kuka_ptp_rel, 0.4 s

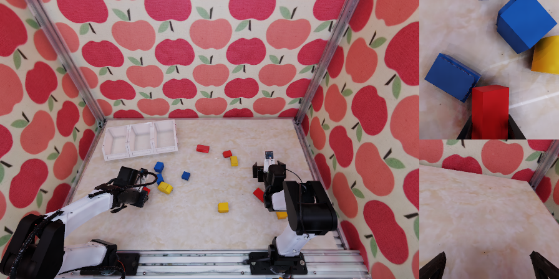R joints 0 94 19 53 7 -8, 387 -326 70, 93 -12 -36, -6 -98 18, 94. L joints -15 73 31 -25 0 2, 251 236 23, 37 -11 -92, -30 -95 -1, 36. Camera -132 -66 873, 64 1 -77, 0 -100 -1

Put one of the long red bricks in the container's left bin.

L: PTP_REL {A1 8.45, A2 6.47, A3 17.50, A4 -10.58, A5 1.41, A6 2.89}
L: GRIP(20.4)
